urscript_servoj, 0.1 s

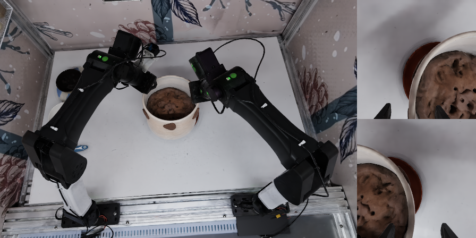R joints 30 99 93 -57 8 19, 371 -112 199, 44 12 -89, 17 -98 -4, 48. L joints -25 116 113 -61 11 12, 425 66 192, 30 -35 -89, -65 -75 7, 48. Camera 27 -23 840, 36 -1 -93, -6 -100 -1
servoj([0.5302, 1.7256, 1.6162, -0.9986, 0.1400, 0.3325]) # right
rq_move(122) # right
servoj([-0.4353, 2.0203, 1.9765, -1.0625, 0.1872, 0.2062]) # left
rq_move(121) # left

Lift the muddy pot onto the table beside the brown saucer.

servoj([0.5311, 1.8026, 1.5336, -0.8364, 0.1505, 0.3404]) # right
servoj([-0.4474, 2.0351, 1.8656, -0.9205, 0.1477, 0.1697]) # left
rq_move(122) # left
